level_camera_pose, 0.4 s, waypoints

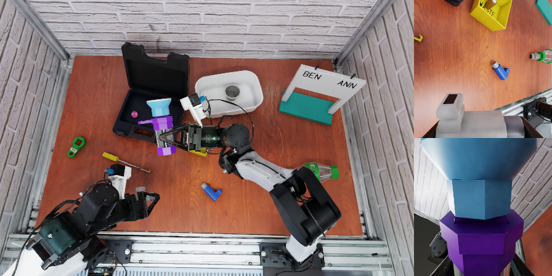R -107 628 233, -98 -20 -5, -20 87 45, 46. L -168 746 85, 55 74 38, 80 -60 0, 70. Camera 911, 1 94 34, 100 -1 0
R473657308402480495480587545046 L458686271555574538580440500070

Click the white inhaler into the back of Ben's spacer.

R473657308402480495479587544000 L468672276582539542552419473030
